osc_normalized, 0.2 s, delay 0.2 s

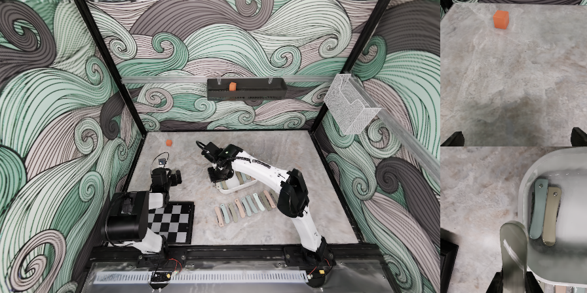R 303 76 127, 16 19 -97, 33 -94 -13, 20. L 379 332 63, 85 9 -52, 11 -99 1, 93. Camera -125 58 876, 64 0 -76, -1 -100 -1

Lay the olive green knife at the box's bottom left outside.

[-0.047, 0.074, -0.135, -0.035, -0.002, 0.009, 1.00, 0.000, 0.000, 0.000, 0.000, 0.000, 0.000, -1.00]
